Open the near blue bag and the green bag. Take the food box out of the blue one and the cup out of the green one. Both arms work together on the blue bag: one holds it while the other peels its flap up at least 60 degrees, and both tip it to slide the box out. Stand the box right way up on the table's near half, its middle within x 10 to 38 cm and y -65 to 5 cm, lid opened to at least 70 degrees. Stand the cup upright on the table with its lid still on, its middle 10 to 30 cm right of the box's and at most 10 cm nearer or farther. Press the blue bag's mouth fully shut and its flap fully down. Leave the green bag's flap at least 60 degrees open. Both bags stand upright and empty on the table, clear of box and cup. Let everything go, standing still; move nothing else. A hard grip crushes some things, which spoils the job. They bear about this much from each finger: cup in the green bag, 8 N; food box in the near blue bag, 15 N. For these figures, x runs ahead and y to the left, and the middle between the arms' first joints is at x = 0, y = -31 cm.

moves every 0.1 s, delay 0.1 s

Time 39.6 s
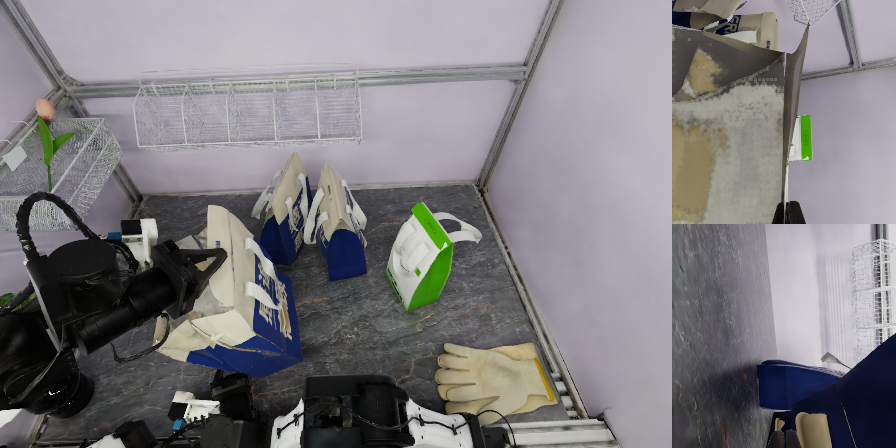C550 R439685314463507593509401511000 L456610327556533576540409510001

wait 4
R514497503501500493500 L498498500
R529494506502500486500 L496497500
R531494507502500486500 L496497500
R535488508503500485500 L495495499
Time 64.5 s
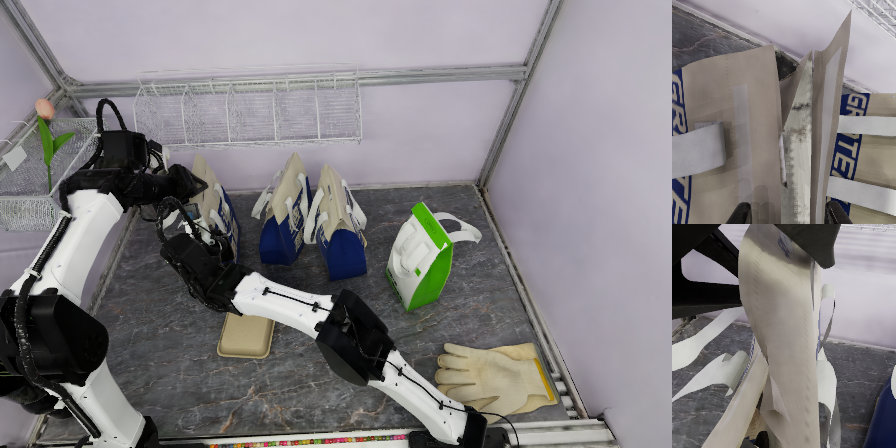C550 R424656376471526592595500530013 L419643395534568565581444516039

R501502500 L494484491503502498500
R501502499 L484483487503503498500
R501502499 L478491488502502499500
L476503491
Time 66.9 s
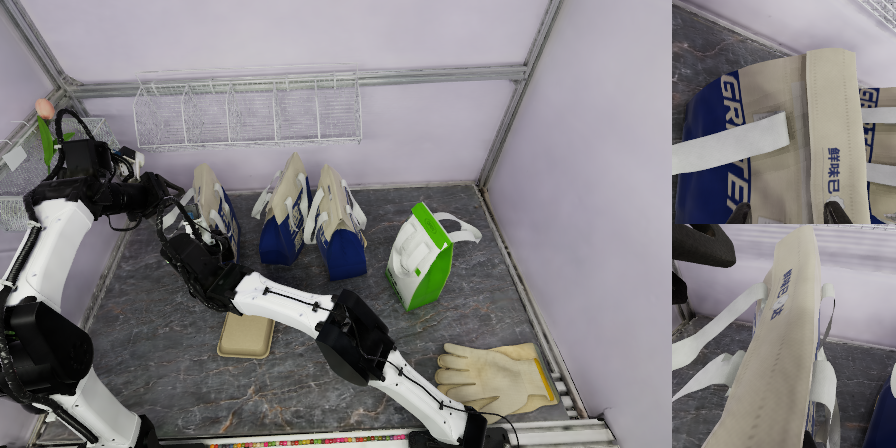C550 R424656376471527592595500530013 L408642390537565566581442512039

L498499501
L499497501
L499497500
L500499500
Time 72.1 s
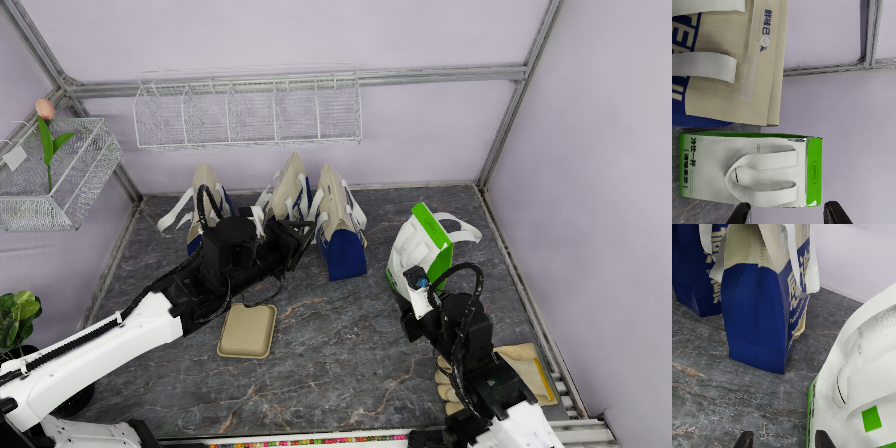C550 R533660338461536585587486547029 L489633354563528572530405511039

R507483502507493499500 L526503490503496491500
R508482502507492499500 L527503490503496490500
R514481504507493499500 L533504486503497489500
R508479504508493499500 L527504487502498491500
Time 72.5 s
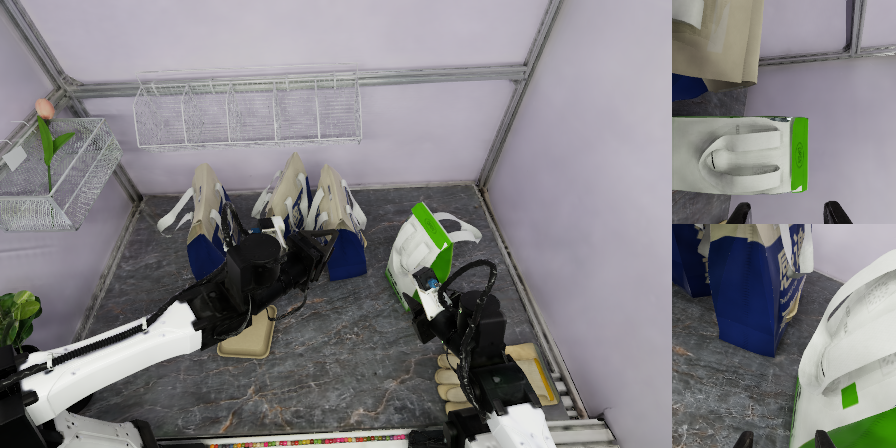C550 R539663338460540582586484549029 L500633350565522572523403508039

R506474504509492500500 L528504498502498491500
R508468505511491500500 L530503508502497491500
R515465508512493500500 L539503512502498490500
R510465508512493500500 L532497509502499491500
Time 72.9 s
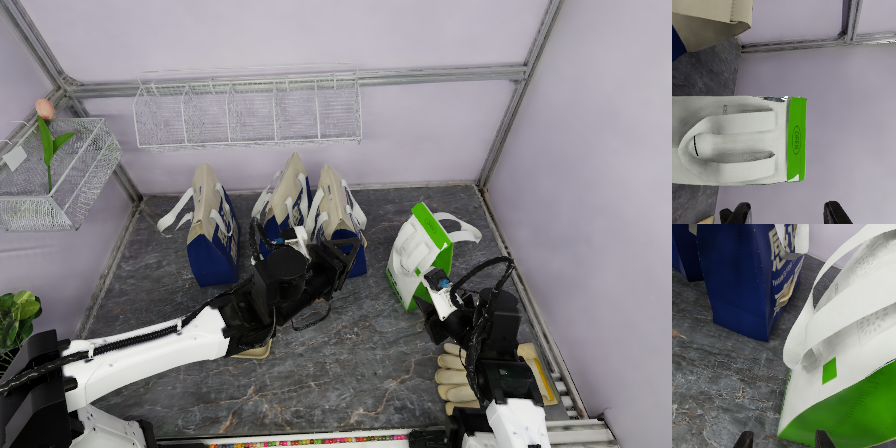C550 R545665339459543580584485552029 L510637348567518572519402507039

R509464507513492500500 L532491509503499490500
R513462508514492500500 L533489512504499489500
R520460510514493500500 L539492515504499490500
R514462510513493500500 L532499511502499492500
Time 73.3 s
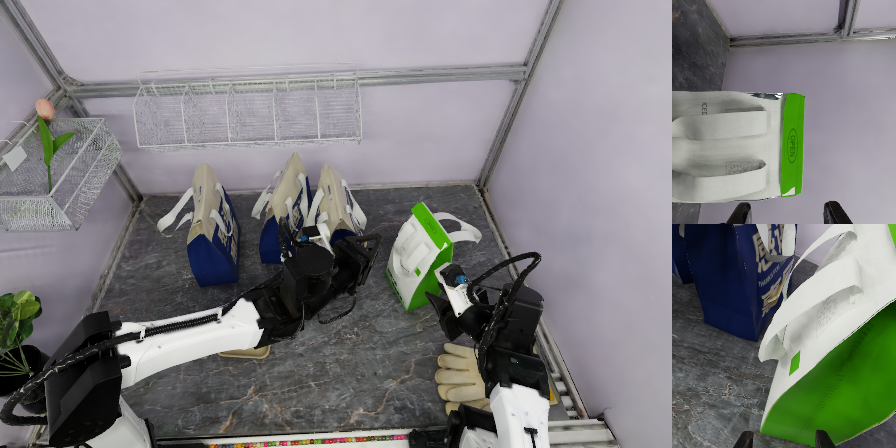C550 R551663340456541580584486553029 L521638353569513571513401506039

R512463509514493500500 L526502508502499494500
R512464508514493500500 L521500507502498494500
R516464508514495499500 L520497508502498493500
R514465508513496499500 L518499507502498494500
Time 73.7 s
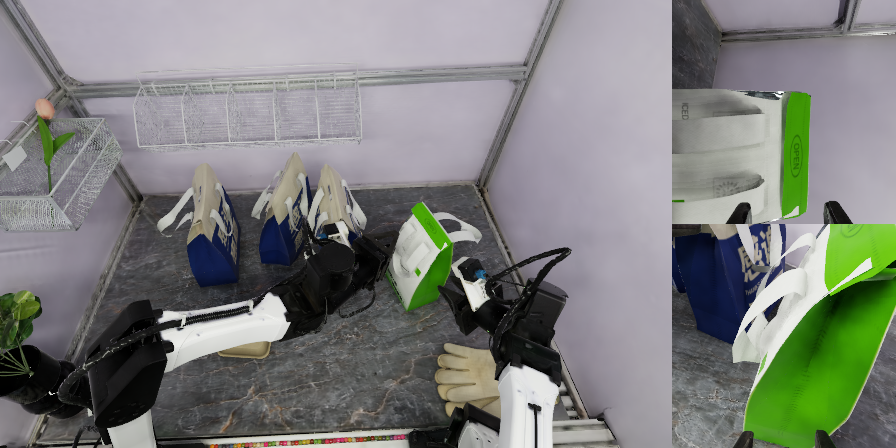C550 R557660342453537580583487554029 L529641357569511571510401505039

R510467507513495498500 L515501505502499495500
R508469506512496498500 L513500504501499496500
R508470507511496497500 L512499503501499496500
R508471506511497497500 L512499502501499496500
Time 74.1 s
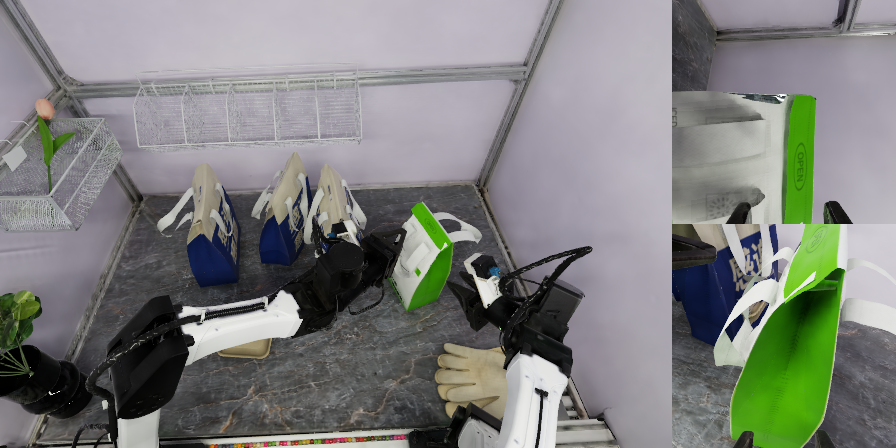C550 R560658342452534581583487555029 L533643359569509571509400504039

R509472507511498497500 L511501502501499496500
R509473506510498497500 L511503501501499496500
R507473506510498497500 L510502500501499497500
R506473506510498496500 L508500499501499497500
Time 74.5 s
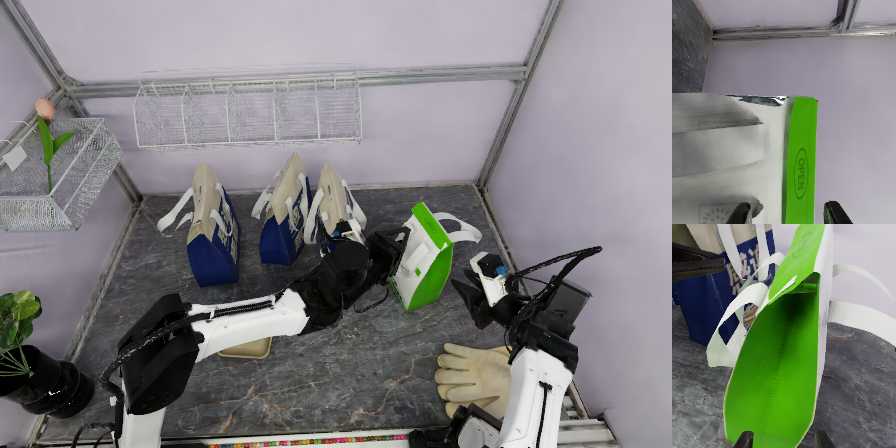C550 R562657343451532581582487555029 L535643360569508572508400504039

R503475505509498496500 L505497499501499497500
R503476505509498496500 L504496499501499497500
R503476505509499496500 L504497499501499497500
R503476505508499496500 L504497499501499497500
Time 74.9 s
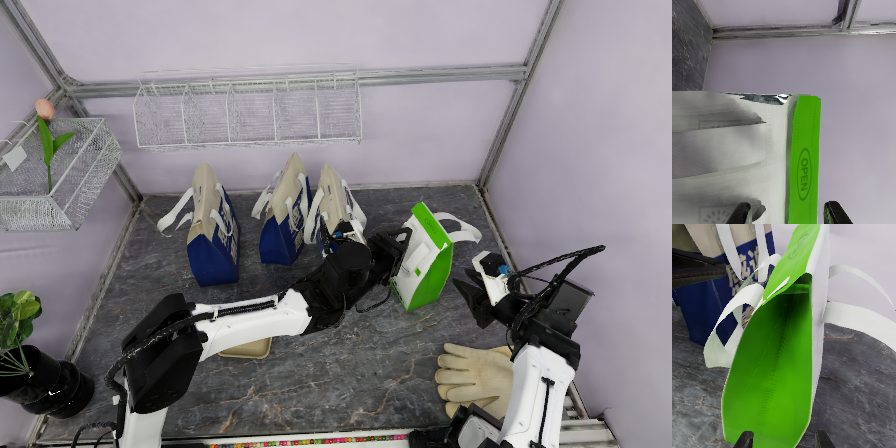C550 R563657343450532581582488556029 L536644360570508571508400504039

R503479505507499497500 L503498499501499497500
R502485503506499498500 L502500499
R501493502503500499500
hold
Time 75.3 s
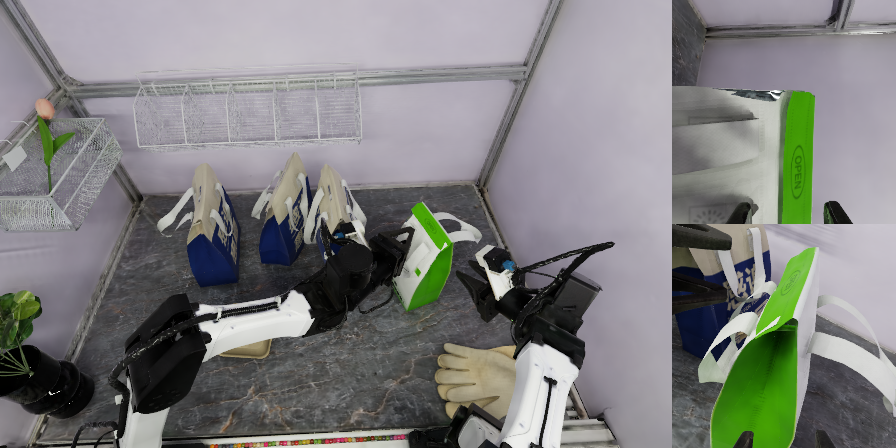C550 R564651345450527582581481556029 L537643360569505572505400502039

hold
hold
R500502500 L500502500
R500502500 L500502500
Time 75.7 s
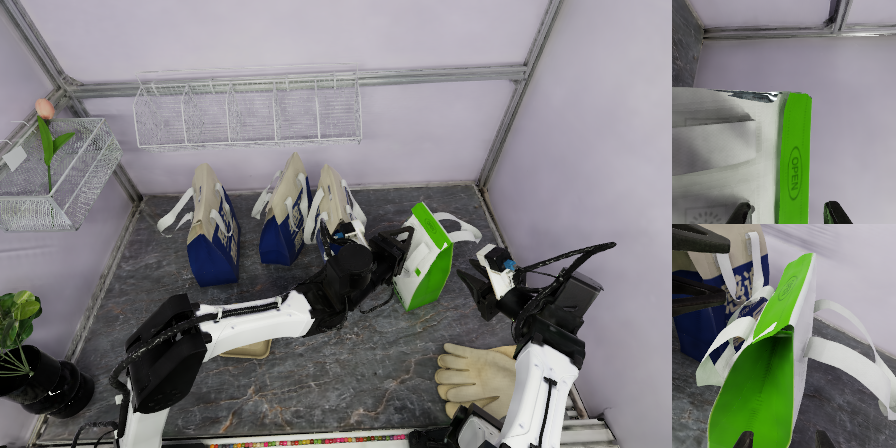C550 R564650345450526582581480556029 L537642360569504572504400502039

R500502500 L500502500
R500502500 L500502500
R500502500 L500502500
R501502500
R501502500
R497503508
R492503516499499500500
R493503514
R496504516
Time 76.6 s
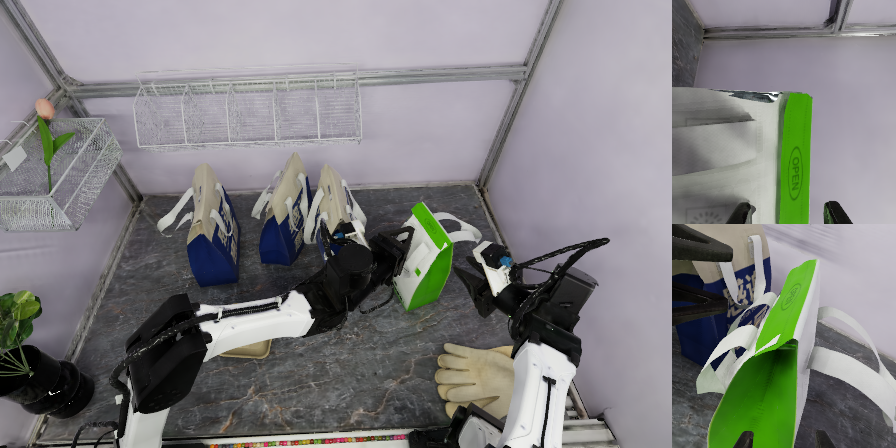C550 R562649346449526582580480556029 L537643360569504572504400502039

R498505516
R496505517499501500500
R498504513
R500504511
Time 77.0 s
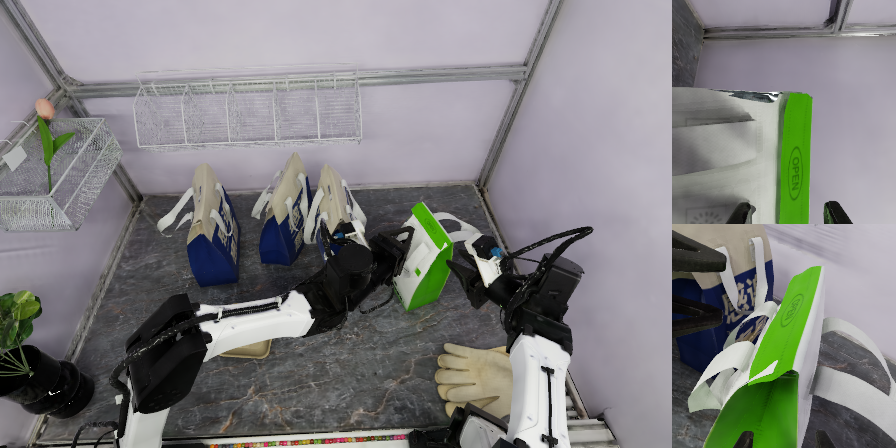C550 R559650351447527581579481558029 L537643360569504572504400502039

R499504510
R498503511500500500500
R498504511
R498504511
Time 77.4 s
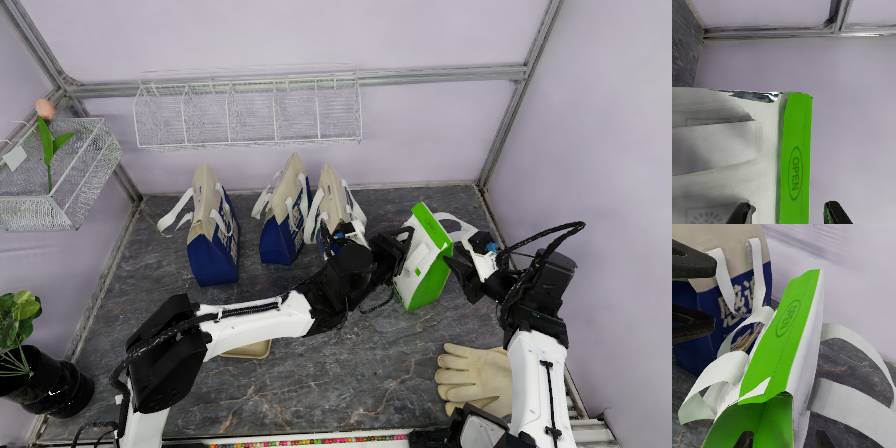C550 R558650354447527581579482558029 L537643360569504572504400502039

R498501510
R499500508501501499495
R501501506501501499495
R502501504501501499495
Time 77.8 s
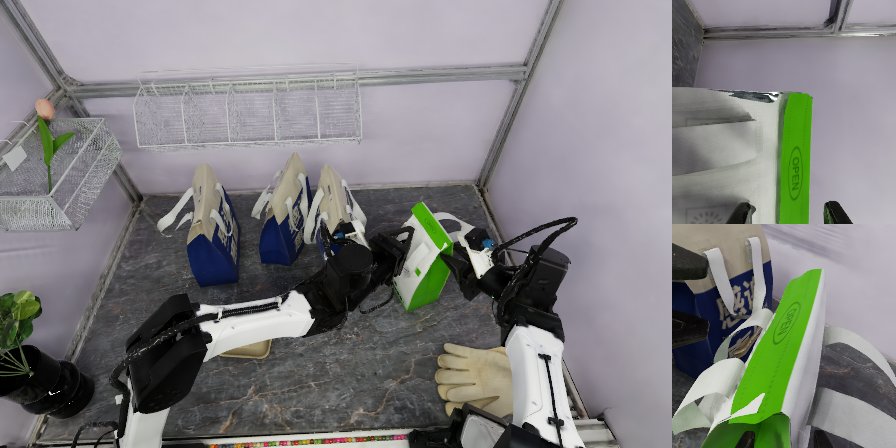C550 R557651355447527580579482558026 L537643360569504572504400502039

R501501504501501499495
R501501503500501499495
R501502503500500499495
R501502502500500499495
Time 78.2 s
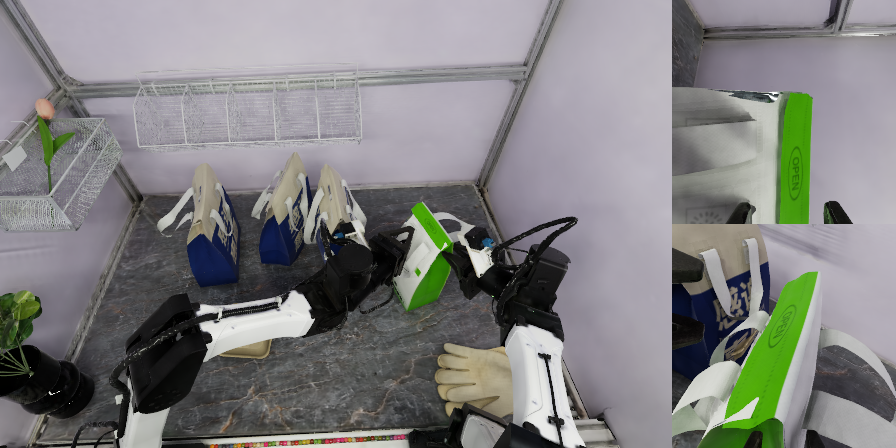C550 R558651356448527581579481558020 L537643360569504572504400502039

R500501501500500499495
R500499501501500499495
R500499500501500499495
R500499500501500499495
